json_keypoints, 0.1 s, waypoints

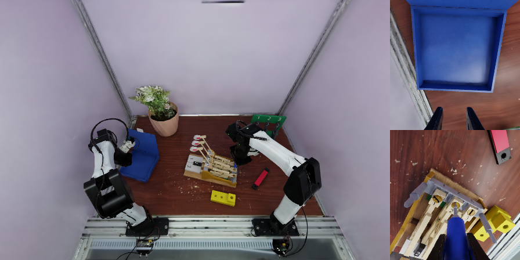R 271 -144 148, 0 -3 -100, -95 -31 1, 23. L 276 437 142, 19 -6 -98, -29 -96 0, 24. Camera -123 67 884, 64 1 -77, 0 -100 -1
{"right": {"points": [271.6, -140.1, 267.7, 291.5, -137.3, 147.4, 250.8, -150.5, 148.0]}, "left": {"points": [253.5, 443.9, 259.3, 269.7, 416.0, 141.6, 282.7, 458.1, 141.7]}}

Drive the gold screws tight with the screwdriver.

{"right": {"points": [260.2, -147.0, 285.4, 280.0, -141.3, 166.1, 250.6, -153.3, 164.9]}, "left": {"points": [253.0, 443.9, 259.2, 269.2, 415.8, 141.5, 282.6, 458.1, 141.6]}}
